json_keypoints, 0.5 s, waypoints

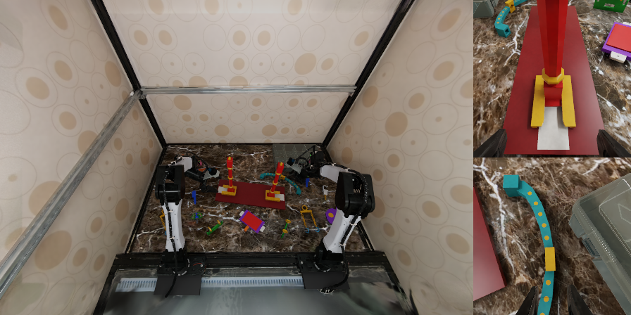R 434 -258 65, 39 52 -76, 84 -54 7, 25. L 381 166 68, -13 -84 -52, -99 16 -1, 81. Camera -126 71 897, 65 -2 -76, -2 -100 0
{"right": {"points": [387.1, -319.9, 156.7, 415.0, -245.8, 63.7, 452.7, -269.9, 66.7]}, "left": {"points": [396.7, 267.0, 130.4, 331.1, 173.8, 67.6, 430.6, 157.5, 68.8]}}

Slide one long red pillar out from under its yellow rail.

{"right": {"points": [386.4, -319.7, 155.8, 413.4, -245.0, 63.0, 451.8, -269.3, 65.7]}, "left": {"points": [414.4, 266.4, 159.1, 379.3, 169.8, 87.7, 447.7, 180.9, 74.1]}}
